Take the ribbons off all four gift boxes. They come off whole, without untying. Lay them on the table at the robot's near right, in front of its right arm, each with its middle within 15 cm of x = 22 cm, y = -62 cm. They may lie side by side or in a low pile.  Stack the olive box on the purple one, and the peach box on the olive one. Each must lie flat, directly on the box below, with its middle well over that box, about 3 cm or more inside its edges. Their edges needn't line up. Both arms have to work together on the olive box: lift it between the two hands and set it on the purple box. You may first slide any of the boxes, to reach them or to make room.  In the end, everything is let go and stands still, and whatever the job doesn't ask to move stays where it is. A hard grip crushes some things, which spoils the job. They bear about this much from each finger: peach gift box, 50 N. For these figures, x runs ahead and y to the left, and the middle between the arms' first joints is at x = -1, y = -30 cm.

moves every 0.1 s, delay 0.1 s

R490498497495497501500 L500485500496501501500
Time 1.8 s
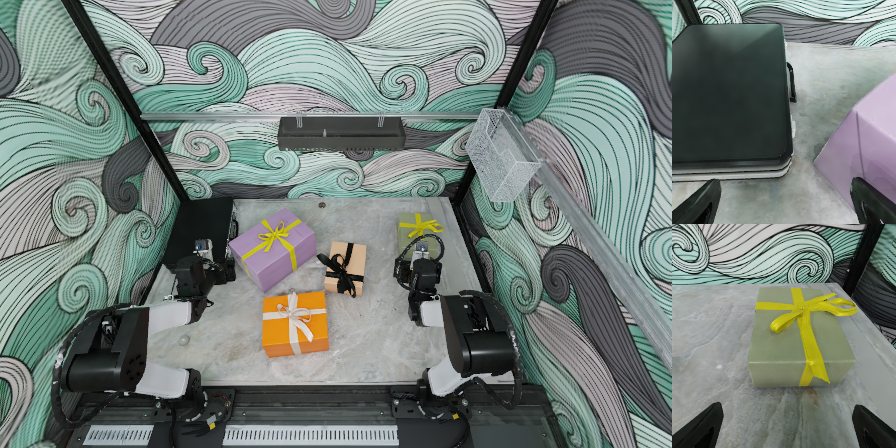C550 R567700383515538591599494486093 L404700379492546588599497510093

R479496494491495503500 L500471500493502502500
R473492493489493504500 L500457501492503503500
R468486494488493505494 L503450502490505504500
R468491492486493505494 L506460497483507505500
R470496489484493504488 L508472492479508505500
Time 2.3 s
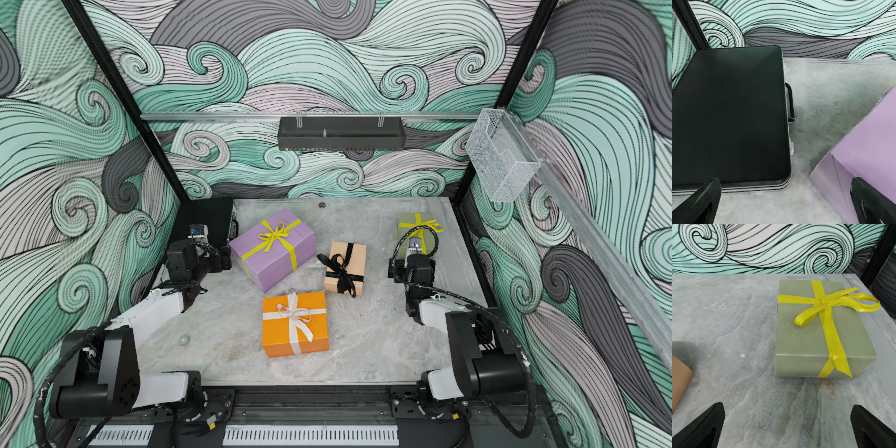C550 R557697381506548587600496495088 L404683382493551586600501508093

R469499486482493504488 L515477491477510505500
R467497485480493503488 L522480492476513505500
R471495487483494503490 L523487493478513504500
R469493485482494503493 L528494496478514504500
R467494482480494502500 L533499496477516505500
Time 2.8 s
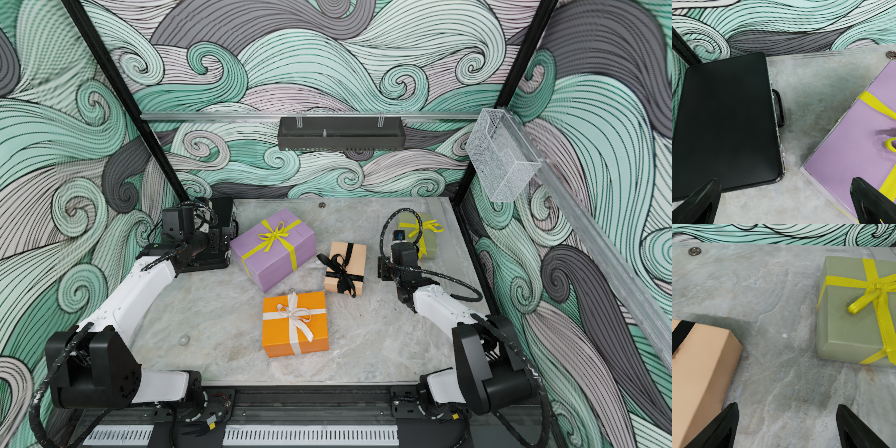C550 R545696378496565576600500505069 L410670384499566575600508495093

R473494484484495501500 L529500496482514503500
R471495484483495501500 L531501498483514503500
R470500481479495499500 L533503498483515504500
R475501484482496499500 L525502500487512503500
R472497484482496498500 L530504500486514504500
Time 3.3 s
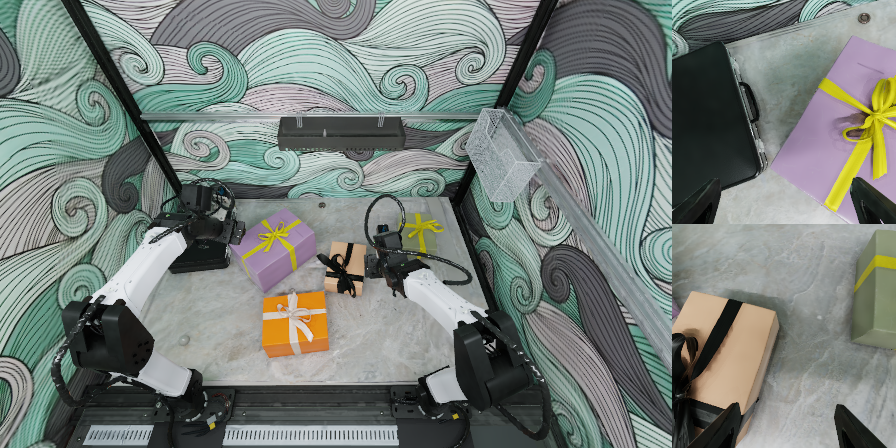C550 R531692374489578562599503515068 L423668389508579561596510475093

R472498480479496497500 L531505499484515504500
R477498484483497498500 L525501502488512503500
R476498483484497497500 L527504500488512503500
R481499480483498496500 L524505495487511503500
R478497483484497496500 L525502500488511503500
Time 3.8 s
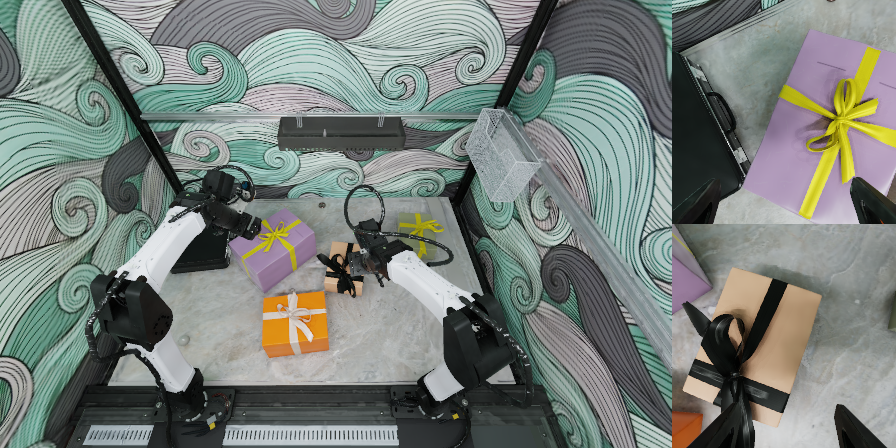C550 R521691370488588546598503519068 L432669392511586549591510461093

R484498486488498497500 L518503497490509502500
R490499486489499496500 L514505493490508502500
R492499487489500496500 L512504492490507502500
R489498489490499496500 L513502496491507502500
R489498490492499497500 L514503496492506501500
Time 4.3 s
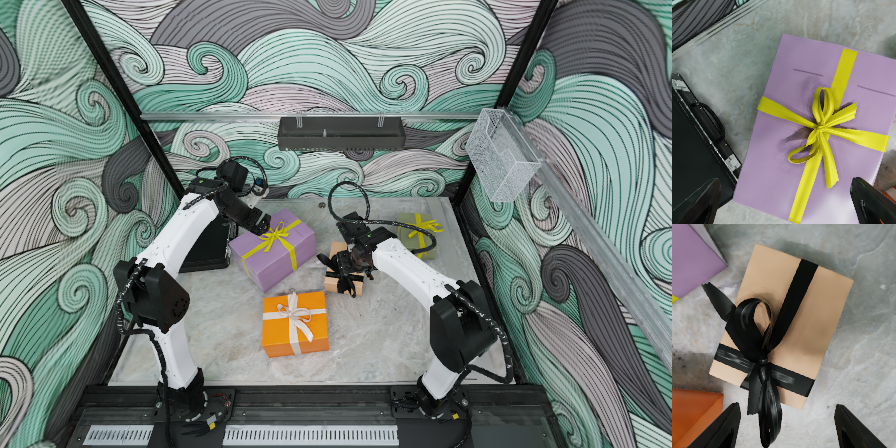C550 R514690367490593535597503522068 L439669394513590542587510452093

R492498489492499497500 L512504494492506501500
R493498490493500497500 L510504493492505501500
R493498492493500497500 L510503494493505501500
R492498492493500497500 L510503494493505501500
R495499493494500498500 L508504493493504501500
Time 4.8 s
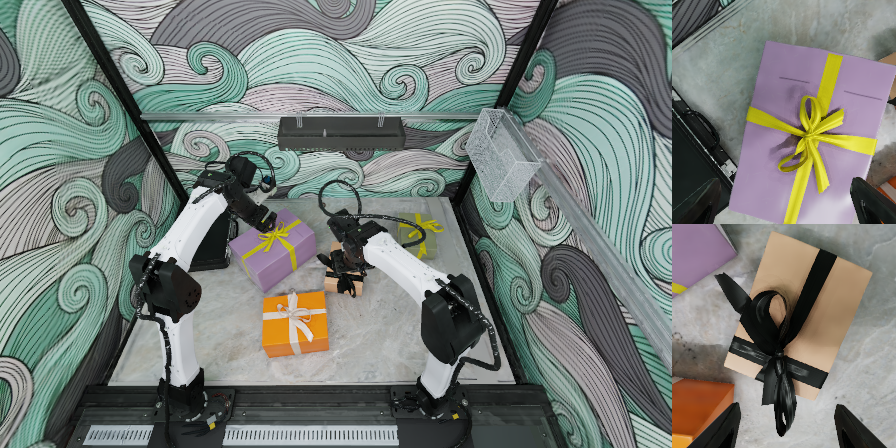C550 R511689366491595529597502523068 L443669395513592537585509447093

R498499493496500498500 L505504493494503500500
R500499493497500499500 L503504492495502500500
R500499495 L502503493496502500500
R499499496 L502502494497502500500
R500499496 L502502494497502499500
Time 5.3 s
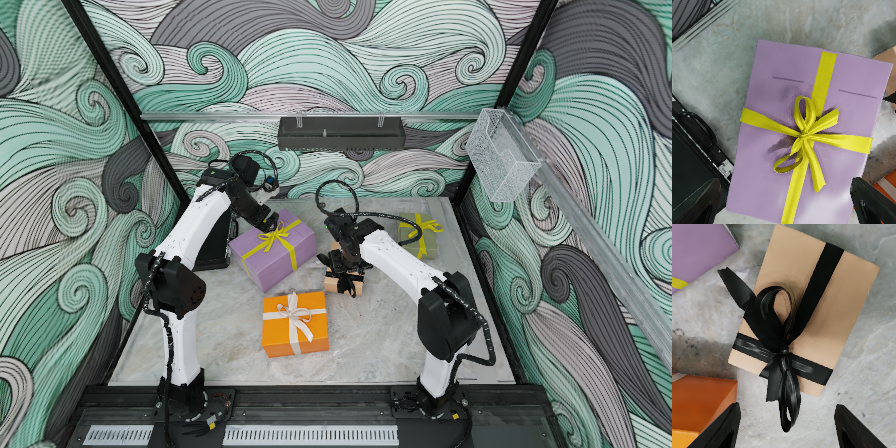C550 R510689365492596527597502523068 L443669395513593534584508446093

R499498497 L502502495497501499500
R499498498 L502501497
hold
hold
hold
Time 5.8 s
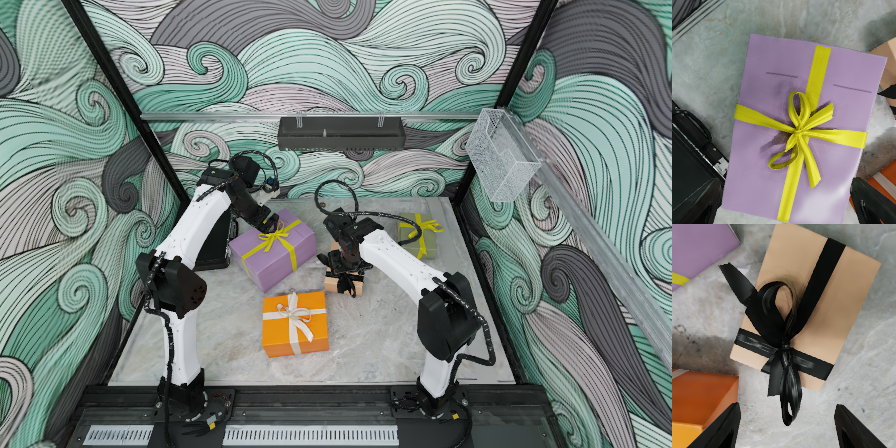C550 R510688364492596526597502523068 L444670394514594532583506445093

hold
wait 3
R499513501 L501513501497500501500
R499526502 L501526500493501503500
R499536501 L501536500490501503500
R499541500499501499500 L500539499489501504500
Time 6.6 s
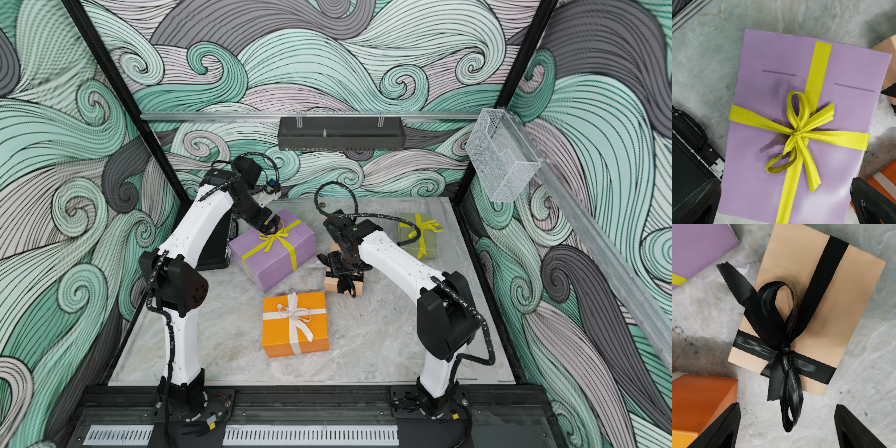C550 R510693364493597525597501523068 L444675394513595527583505444093

R498535502 L499533497490501503500
R497528504 L498526496492501503500
R498521503 L498518495494500502500
R499517502 L498515495495500502500
R500515501 L498514495495500502500
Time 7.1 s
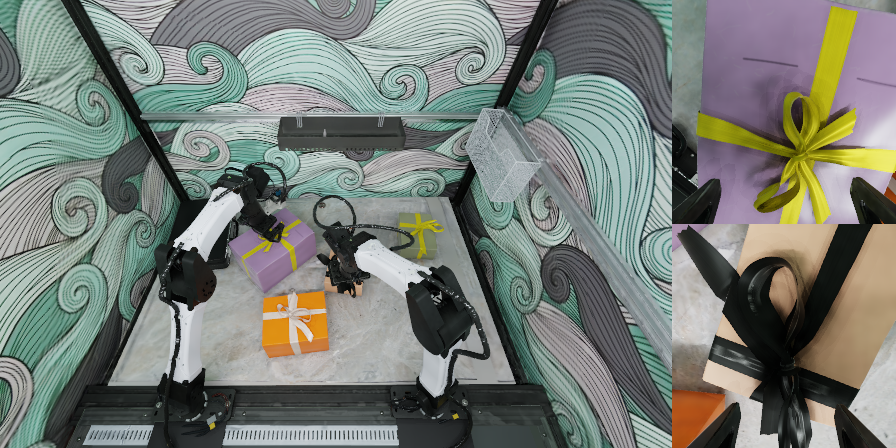C550 R509703364493597525597501522068 L445684395511598519582502443093

R501515500 L498516495495500502500
R502516499 L498517495496500502500
R502517499 L498517495496500501500
R503514498500500499494 L498513496497500501494
R503511498500501499494 L499507498499500501494
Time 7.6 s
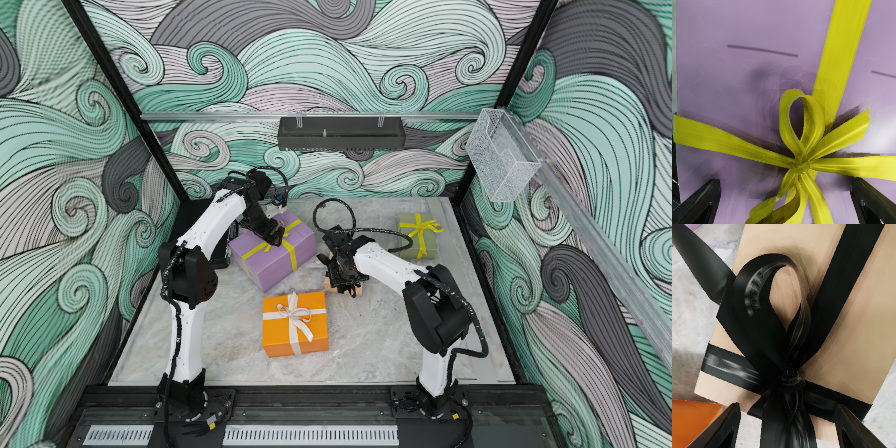C550 R509707365492596525597502522066 L444688393510598515582501443091

R503508498500500499488 L498506499500500501488
R503507498500500499488 L498506499499500501488
R503507498500500499488 L497506499499500501488
R503507497500500499488 L496506498499500501488
R503506497500500499488 L496506498499500502488
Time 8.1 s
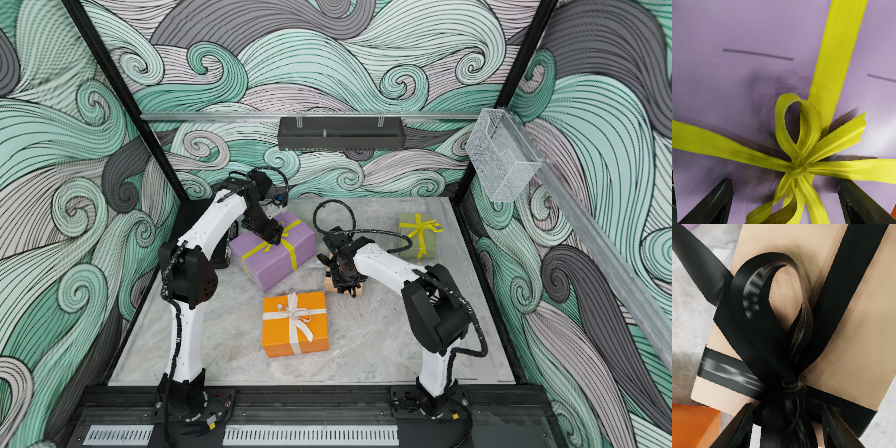C550 R509707365492596526597502522045 L445688394511598516582500443071

R503505497499500499488 L497505497499500502488
R505505496499500499488 L497505497498500502488
R506505497498501498488 L497505497498500501488
R505505496498501498488 L498506496497500501488
R505505496498500498494 L499505496498500501488
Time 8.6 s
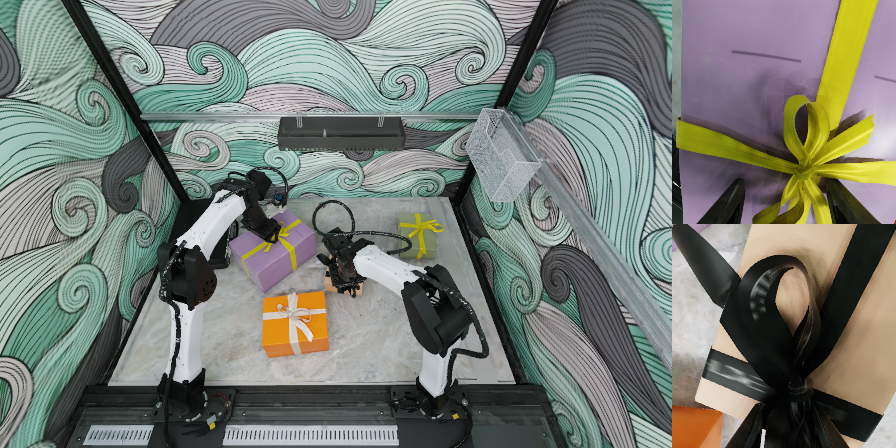C550 R508707365491596528597502523036 L444688394510598518582502443058

R505504496498500498494 L499505497498500501494
R505504496498500498494 L499505497498500501494
R505504496498500498504 L499505497497500501494
R505504496498500498500 L499505497497500501504
R505504496498501498500 L499505497
R505504496498501498500 L499505497
R505504496498501498500 L499505497
R505504496498501498500 L499505496
R510500487497500498500 L499503496
R515495479498499498500 L499501497
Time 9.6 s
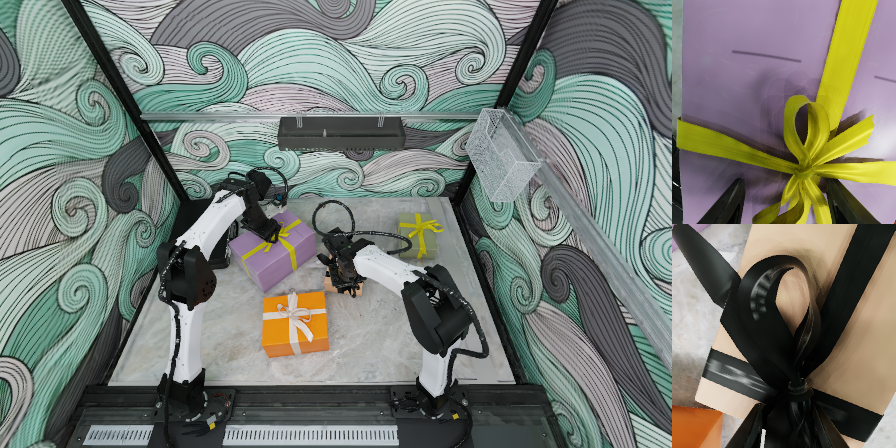C550 R508707365491596528597503523036 L444688394510598518582502443058

R519496468497497498500 L499500497
R521496460497496498500 L499498496
R519496457497495498500 L499493497498500501500
R516496456498493499500 L499488497499500500500
R513496456498492499500 L499480497501500500500
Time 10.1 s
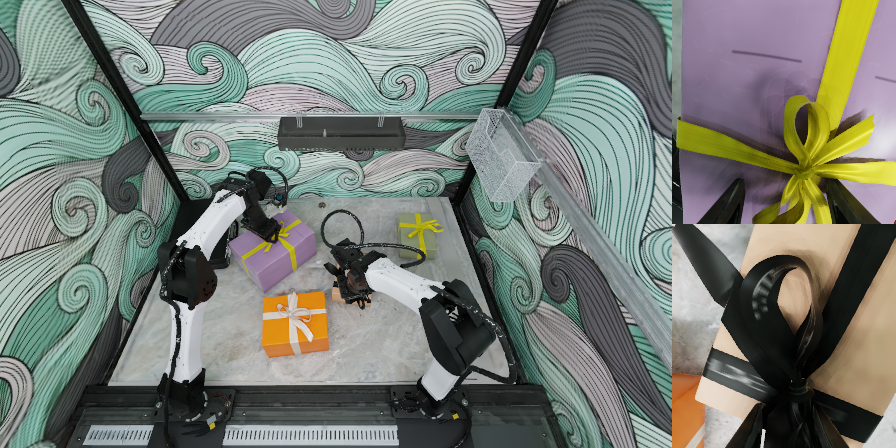C550 R515707352491596527597502525036 L444688394510598517583501444058

R512495457498492499500 L499472497504500499500
R511495457498493499500 L500464498506500498500
R511496457498493500500 L501457501509500497500
R511495457498493500500 L501458503509500497500
R512495457498494500500 L501462504509500497500
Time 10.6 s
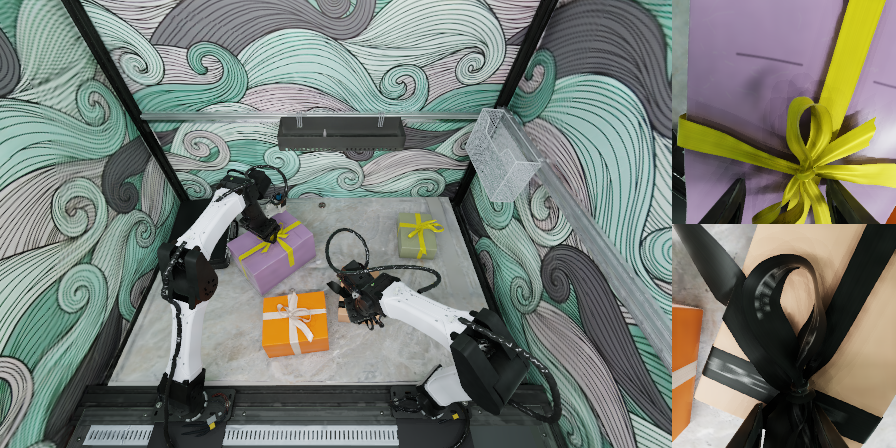C550 R520707336489596526594501534036 L444685393509598516582501443057

R510495460498494500500 L501468502508500497500
R509495465499496500500 L500473500507500498500
R507495475 L501474500506500498500
R506496480499498500500 L501475501506500498500
R506495483 L501480501505500498500
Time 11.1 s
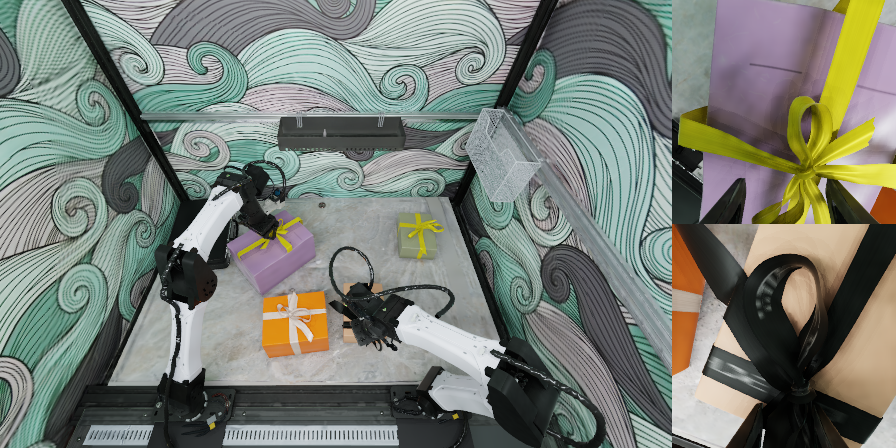C550 R523707324488596525592501540035 L444680394510598520582503443057

R506495484 L501488500503500499500
R505495485499499500500 L500497500
R505495487 L501502501
R504495489 L501504501
R504495489500499500500 L501504501
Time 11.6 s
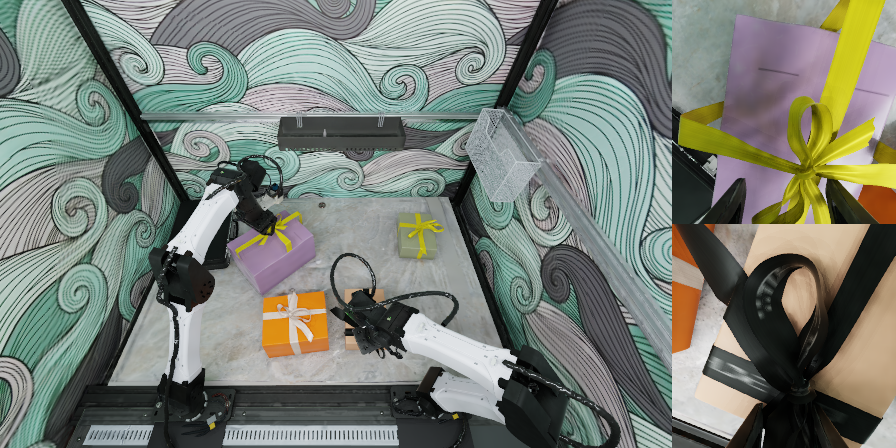C550 R524707319488596524591501542035 L444676393511597523582504443057

R504495489 L501504501
R504495490 L501504501
R503495493 L501504501
R503495496 L501504501
R503495497500500500528 L500504501
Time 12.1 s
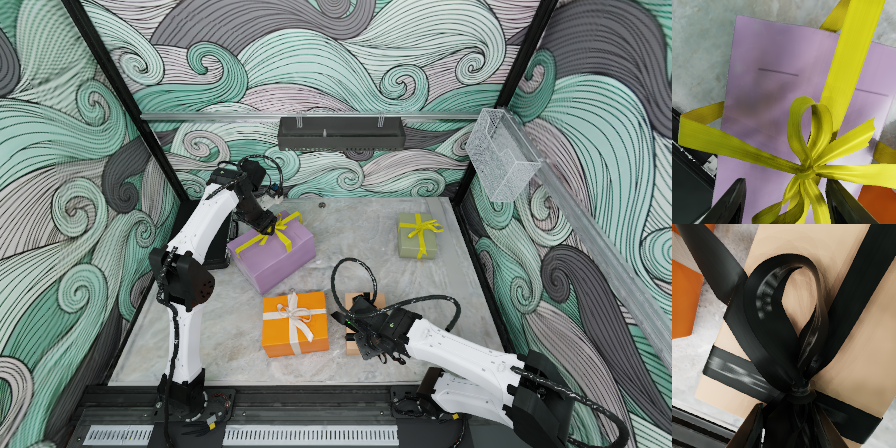C550 R524707317488596524590501543035 L444676393511597523582504443057

R502495498500499500528 L500504501
R502495498500499500517 L500504501
R500496497 L500504501
R500496498 L500504501
R499496499 L500503501
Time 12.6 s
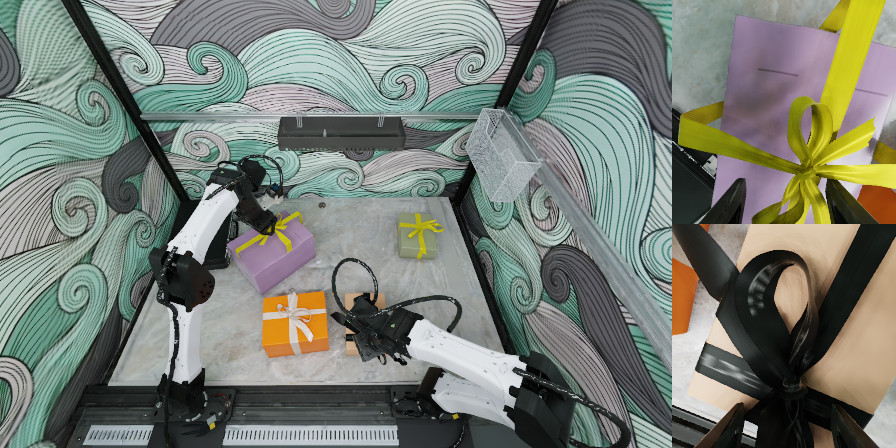C550 R526707316489597524590500543062 L444676393511597523582504443057

R498496500 L500503501
R497496501 L500503501
R496496502 L500502501
R496496503
R496496503
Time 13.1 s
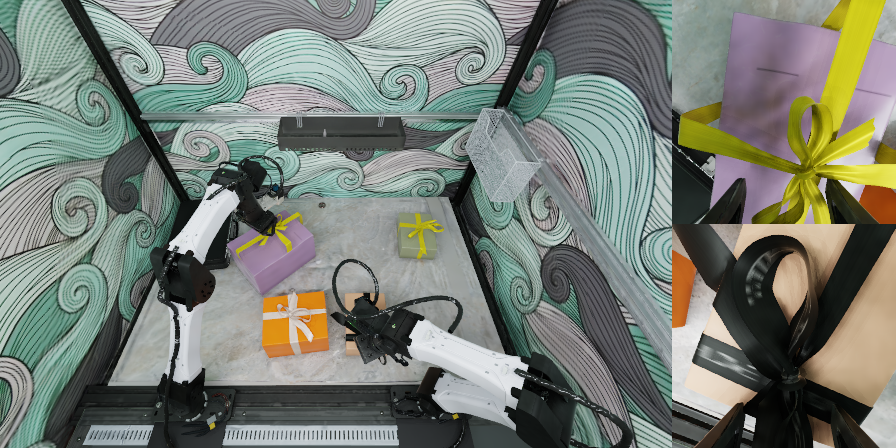C550 R526707315489597522590500543062 L444677393511597522582503443057

R496496503
R496497503
R497497503
R498498502
R498499502
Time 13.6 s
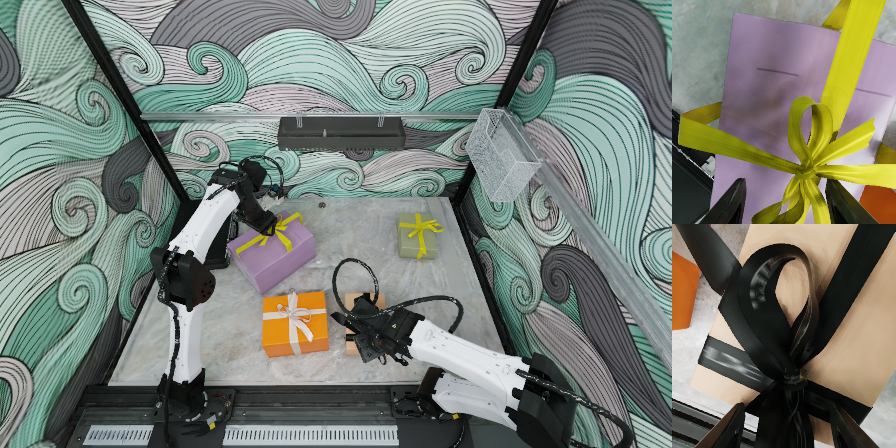C550 R526706316488597523590501543062 L444677393511597522582503443057

R498499502
hold
hold
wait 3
R508482502500503500500 L502479500507500498500
R514464505500505500500 L504459499514500495500
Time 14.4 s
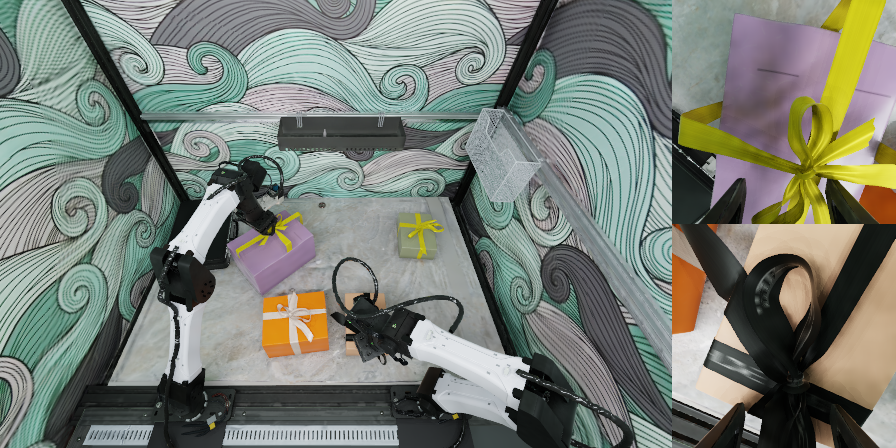C550 R525705316487596524590501543062 L444677394511597522582504443057

R526463509500510500500 L515451493514502495500
R537475508499513499500 L525446484513504495500
R537495500496511496500 L525455484510504496500
R538500499495512496500 L527472479506505497500
R538499503496514497500 L526485475504505498500
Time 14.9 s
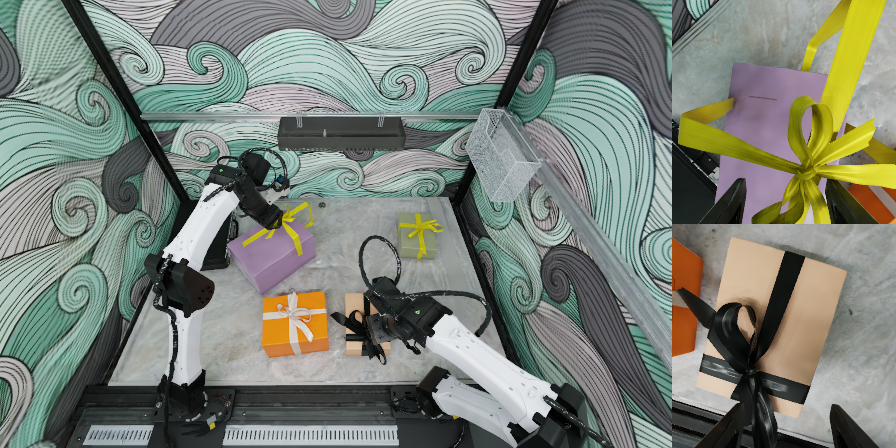C550 R535693322489595529596503527062 L454665392518593534578507438057

R543496509497519498500 L530492473503506498500
R543494510498520499500 L534492474504507497500
R541493510498520500500 L538491477505507497500
R541493510498519500500 L537492478504507497500
R540493510498518500500 L535493479503506498500
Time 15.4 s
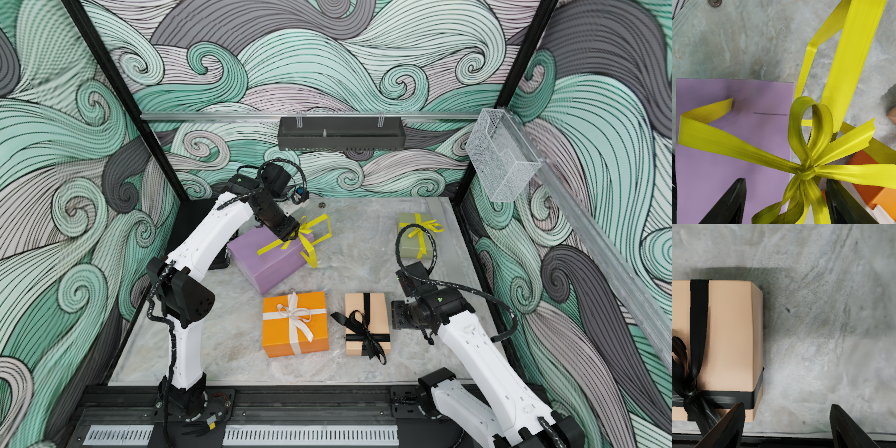C550 R553690329499595531600503495062 L469668382522593530571506429057

R539494511498517500500 L534494478502506498500
R538495512498516500500 L534496478501506499500
R537495512499515500500 L534499478501506499500
R537494514499513500500 L535501480501506498500
R538493516500512500500 L536504481502506498500
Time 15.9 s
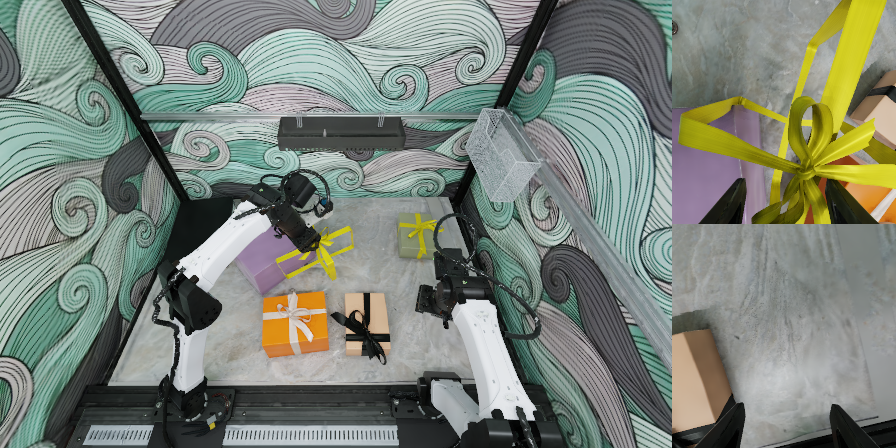C550 R570687334508595529595502468062 L484667372528592528561505421057

R538492518501511500500 L537507483502506498500
R538493518502510500500 L538509482502506498500
R538493518502508500500 L537512482502505498500
R538493519501507500500 L537512483502505498500
R539493520501505499500 L537512483502505497500
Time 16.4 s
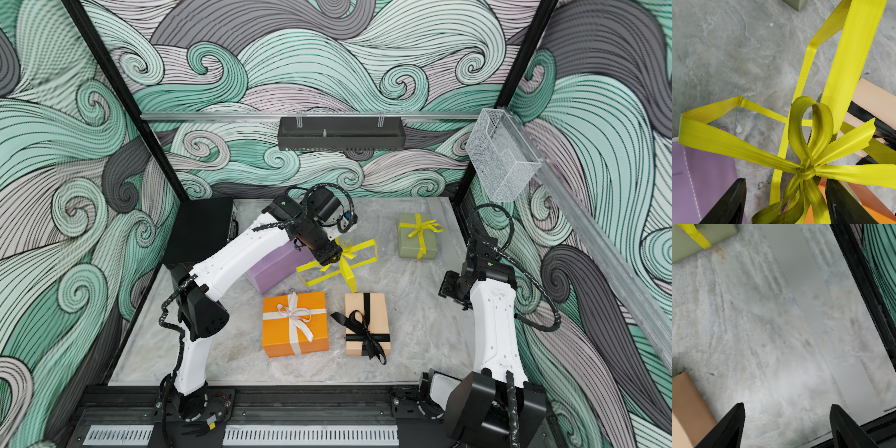C550 R587684340514595528588502452062 L500669363534590526552505415057

R538493520501504499500 L538512484502505497500
R539494518501503499500 L538511484502504497500
R539494518501503500500 L538511483502504497500
R526497513 L539508484503504496500
R511500508 L540504485504504495500
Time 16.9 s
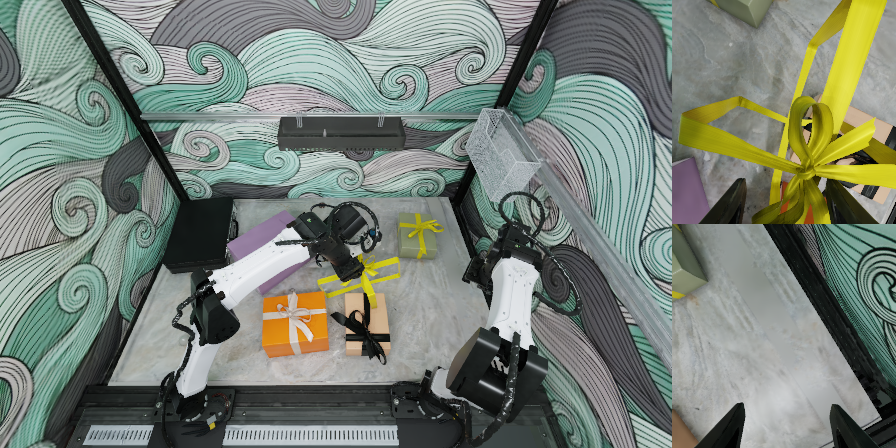C550 R604680347518594528584500445062 L516675354539589522543504410057

R500502502 L541501486504504493500
R498503501 L541501486504504493500
R498502501 L541502485504503492500
R498503501 L542503485504503492500
R499502501 L543502484505503490500
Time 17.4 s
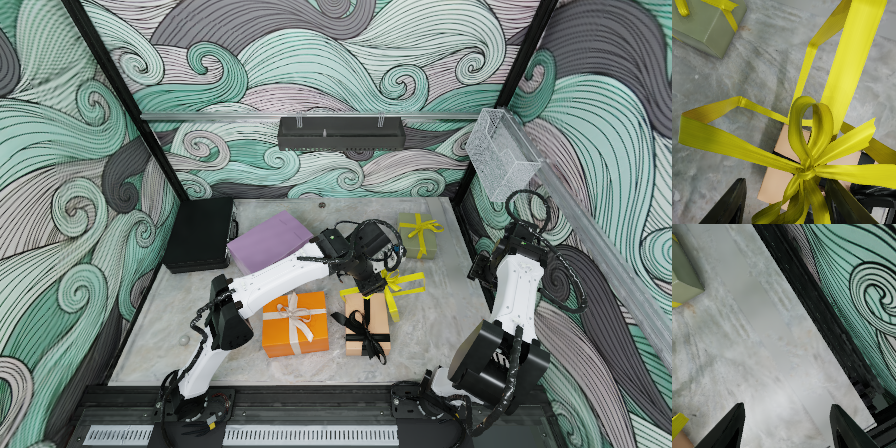C550 R604680348517594529584501446062 L531678346547586521535503407057

R499502500 L544501485505503489500
R499502500 L543501485505502488500
L544503486505502488500
L544506486504502488504
L544508485504502489500
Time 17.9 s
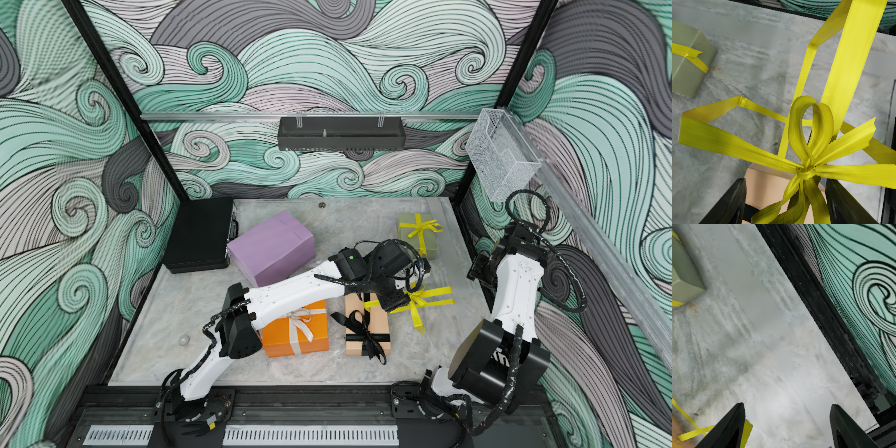C550 R604681348517594529585501447062 L547680337558579521529504404057

L543509485503502490500
L544508486503501490500
L542509487502501490500
L539513488502500490500
L532521490501500492500
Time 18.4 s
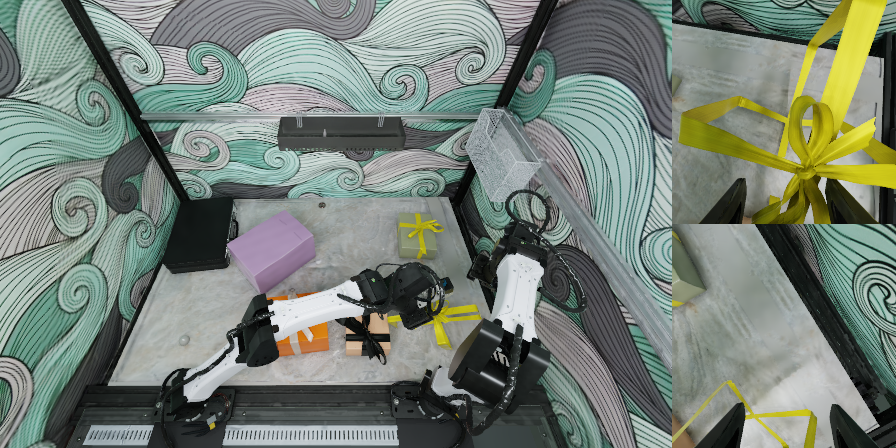C550 R604681348517594529585501447062 L563688330565574518524502403057

L529526492501499492500
L524531496501498493500
L519537498500498494500
L512541500500497497500
L508539501499497499500
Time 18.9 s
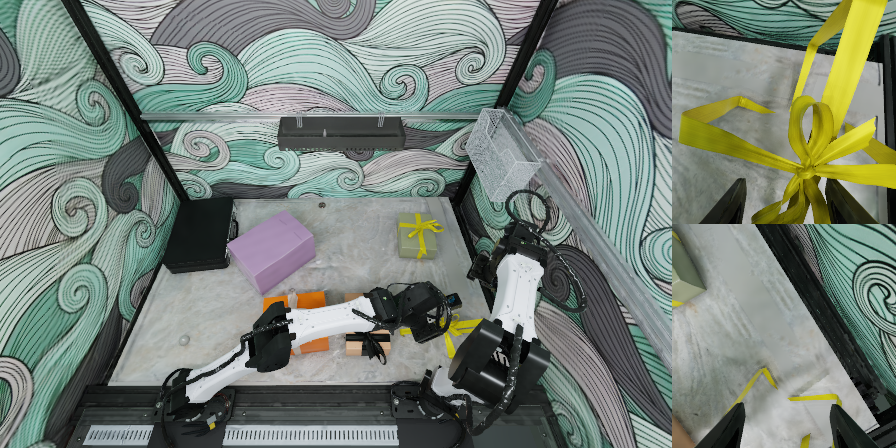C550 R604681348517594529585501447062 L570701326569571517523501403056

L506532501499497500500
L505524501500497500500
L504520501500497501500
L503517501
L503514501500498501500
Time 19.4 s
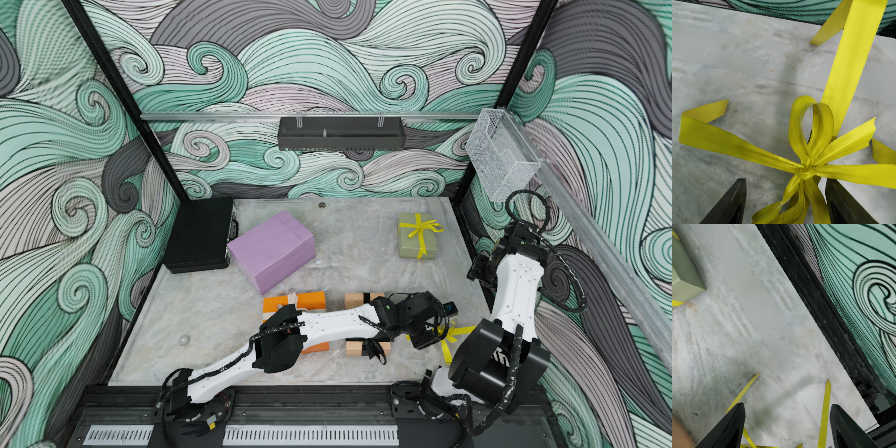C550 R604681348516594529585501447062 L570712326566573517525500403056

L503508502
L504505502
L503506502500498500500
L502508501
L502510501
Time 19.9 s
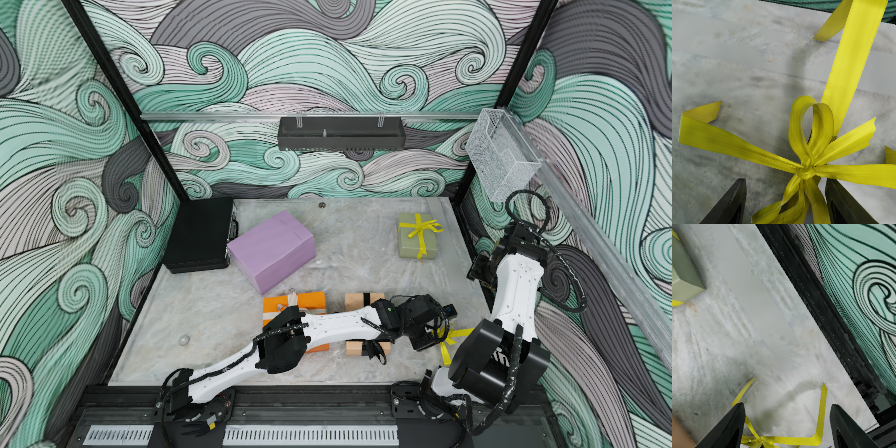C550 R604681348516594529585501447062 L571714326566574517525499403056

L500510501500498502529
L500510501500498502529
L499508500500498501519
L498505500
L499502500
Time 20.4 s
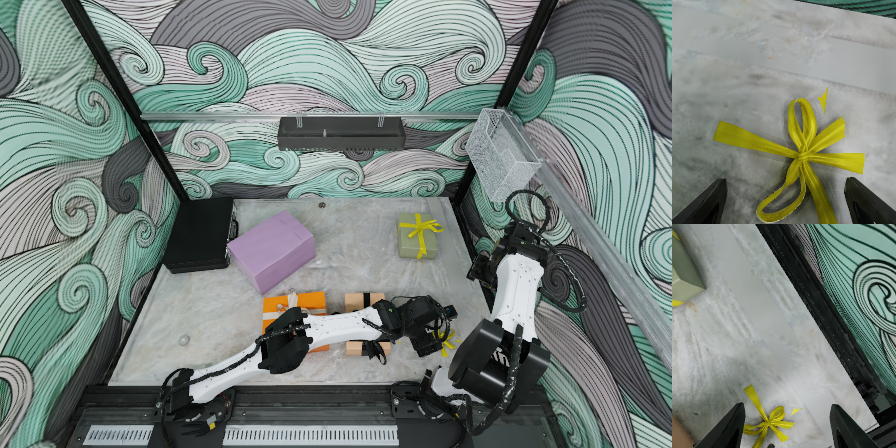C550 R604681348516594529585501447062 L571717327565574517526499403085

hold
hold
hold
hold
L501496501
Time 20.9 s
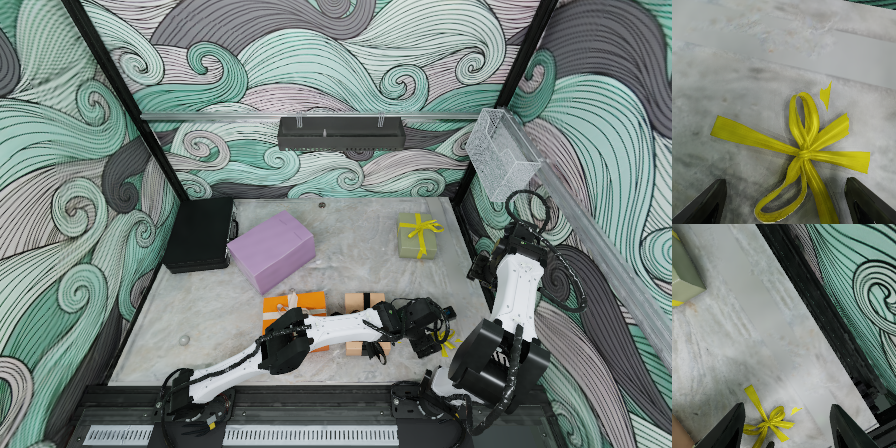C550 R604681348516594529585501447062 L571718326564575518527499404085

L501495501
L501495501
L500496500
L500496500
L500496500
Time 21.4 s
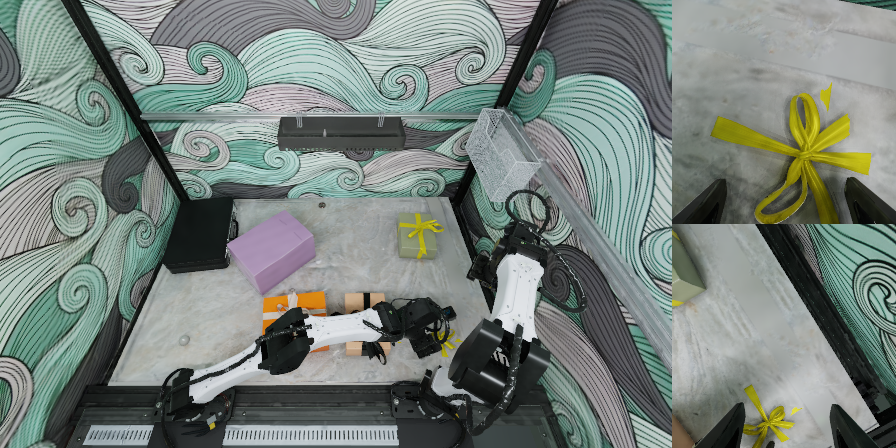C550 R604681348516594529585501447062 L571718326564575518527499404085

L501495501
L501495501
R496502509500497500500 L496480501500500501500
R491503518500494500500 L491466501
R489503523500493500500 L488457502500500502500
R489500530501492500526 L479452503500499501500
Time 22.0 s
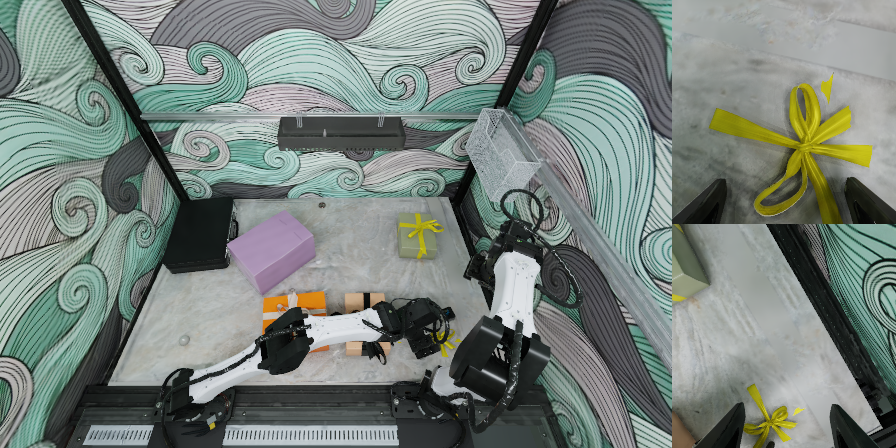C550 R601683351513596526587501451062 L569716326562577517527499404085

R490496537502492499526 L469456504500498501500
R494493531503494498513 L471471504499498502500
R492495532503494499500 L468481508499497503500
R491496533503494499500 L465489510499496503500
R493495528503496499500 L469498507499497504500
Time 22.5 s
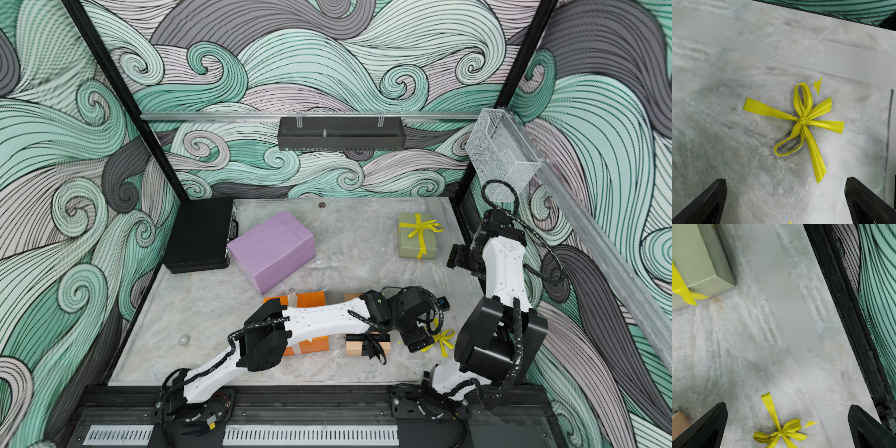C550 R596685361510596526592501461087 L558704326559579518529499404085

R491497530503495499500 L469490507499497503500
R490497532502495500500 L470481508500497501500
R493495529503497500500 L474485506
R491497531502496500500 L471482508500496501500
R489498531501496500500 L467484508500496501500
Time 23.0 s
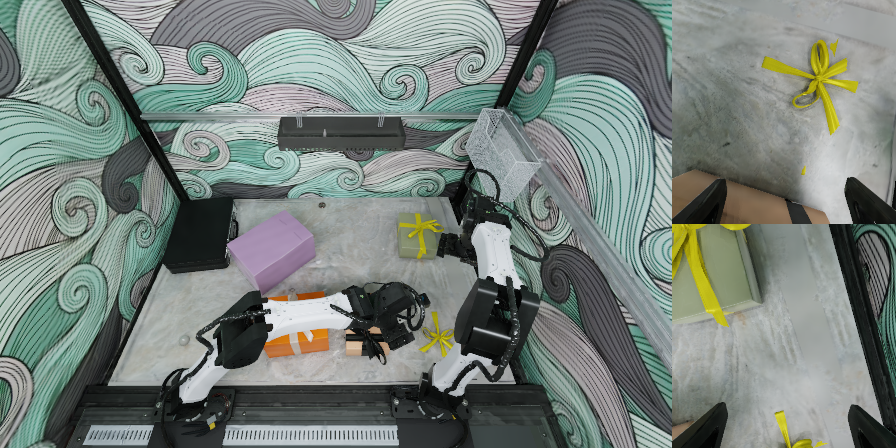C550 R591686372508596526595501468087 L546701327556581519532500405085

R491497526502497500500 L471491506499497502500
R489499528501496500500 L469489508499496502500
R488499528500496500500 L467487508499496502500
R492497526 L471492505499496503500
R489499527500497500500 L468489505499496503500
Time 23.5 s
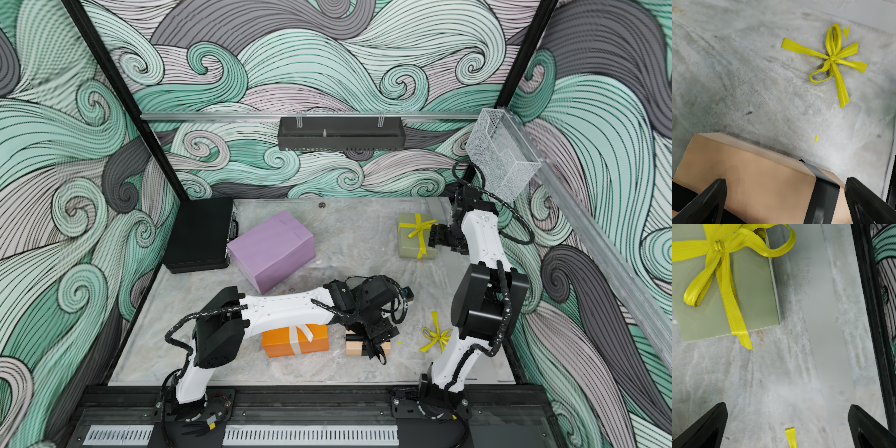C550 R586687384506596527597501476087 L534697329553582520536500407085

R487501527499497501500 L464489505498495504500
R491499524 L467495504498496505500
R488501525500497501500 L464493505498495505500
R487502526499497501500 L461493505498495505500
R490499523 L466498502498496506500
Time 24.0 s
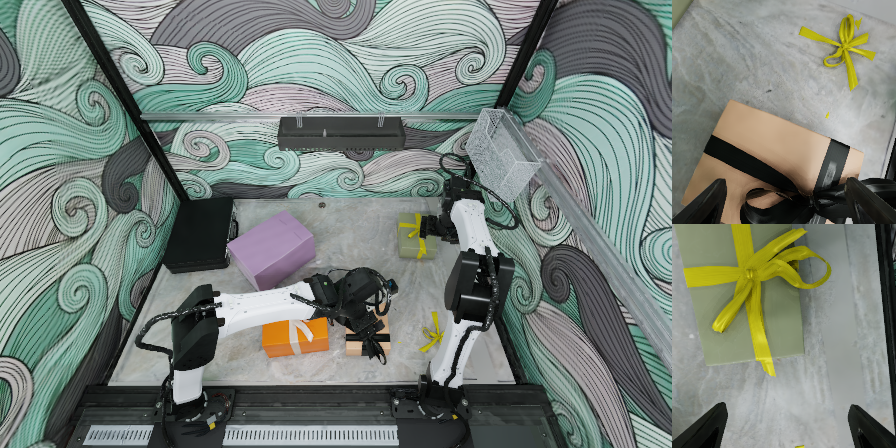C550 R582688392504597526598501480087 L524692331551583522540500408085

R487502525499498501500 L463494504498495506500
R486503525498498501500 L461493504497495506500
R490501521 L465498503497495506500
R487503523498498501500 L462496503497495506500
R486504523497498501500 L459495502497494506500
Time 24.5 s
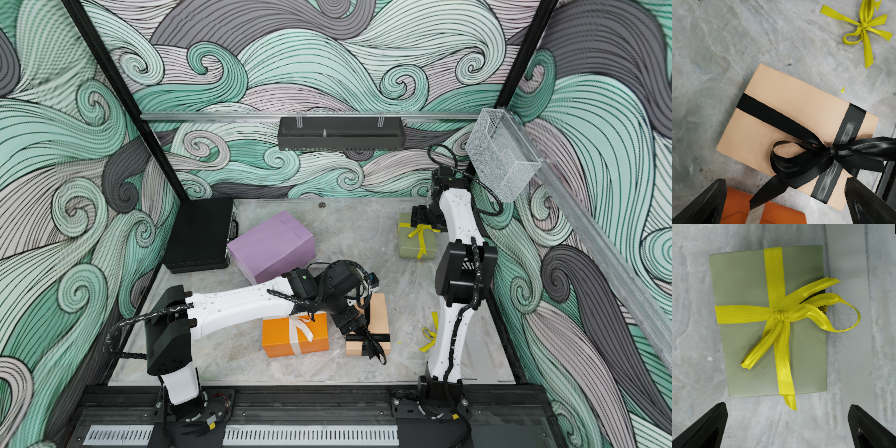C550 R577690403503597525599501485087 L512688333547585524546500411085

R489502521 L465499500497495506500
R493504507 L462496502497494506500
R497503495496500501500 L459496502497494506500
R501500497 L465500501496495506500
L461498501496494506500
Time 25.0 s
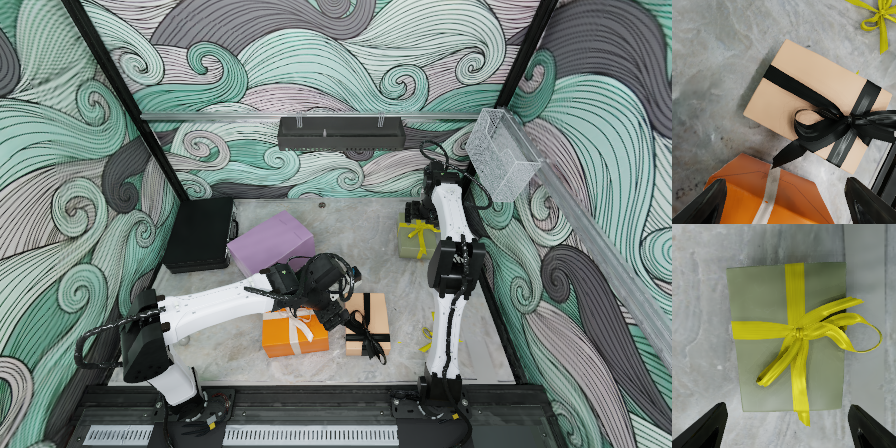C550 R574690408502597524599501487087 L498684334542587526552500415085

L460497501496493507500
L465500499496494507500
L462498500496493507500
L458498500495492507500
L464501499495494506500
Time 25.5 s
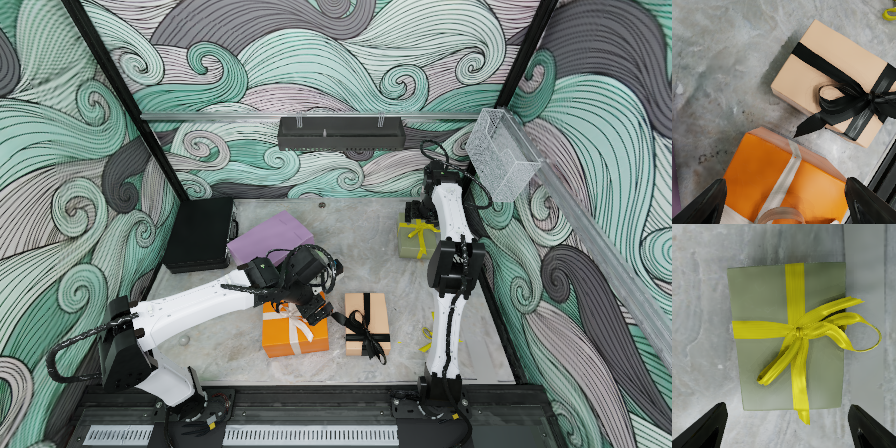C550 R574690408502597524599501487087 L489681335538588527557500418085

L460499499495493506500
L458498498495492507500
L465501497495493507500
L465500497494493506500
L466501496494493506500
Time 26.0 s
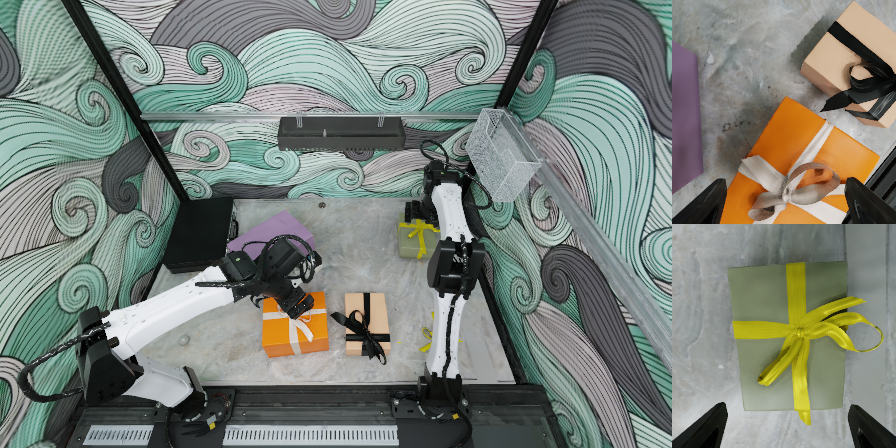C550 R574690409501597524599502487087 L476677337533590529566500424085

L464501497494492506500
L473502495495495505500
L477503494495496505500
L479504495494496505500
L479505496494495505500
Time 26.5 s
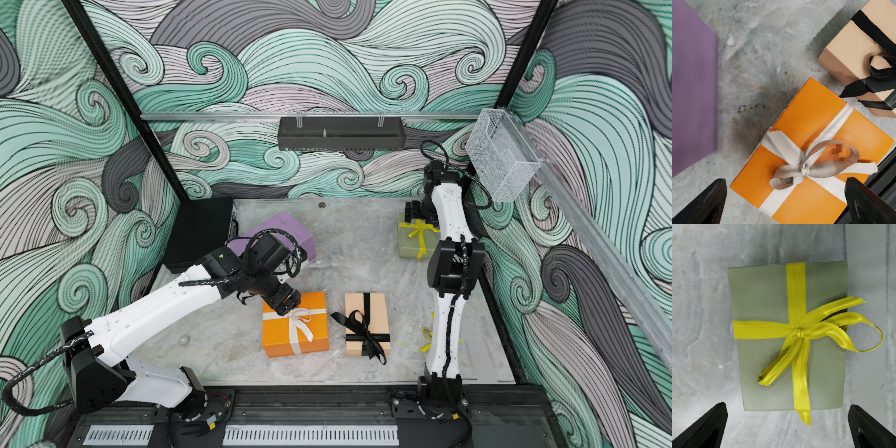C550 R574690409501597524599502487087 L468675338529591530571501429085

L481503495495496504500
L483502495496497504500
L484501495496497503500
L484502496496496504500
L484502496496496504500
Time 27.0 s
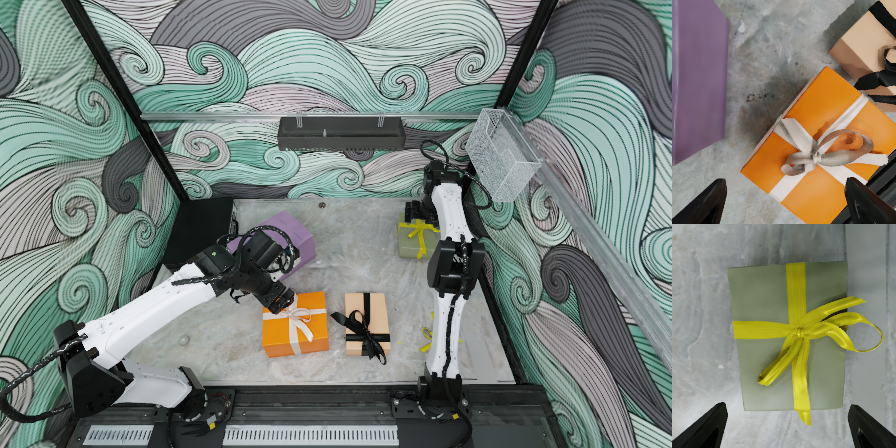C550 R574690409501597524599502487087 L462675338526592529574501433085

L487502496496497503500
L489502496497498503500
L492502496497499503500
L494503496497499503500
L494503496497499503500
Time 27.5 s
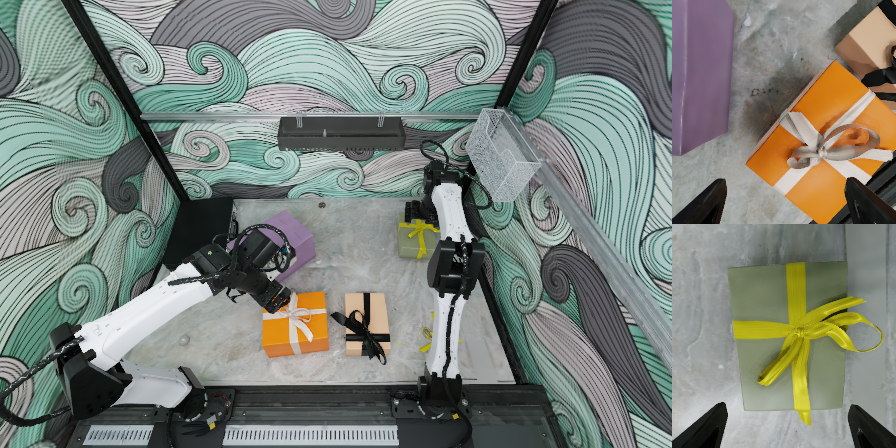C550 R574690409501597524599502487087 L461674338524593529575501434085

L494503496497499502500
L495502497498499502500
L497502499
L498501499
hold
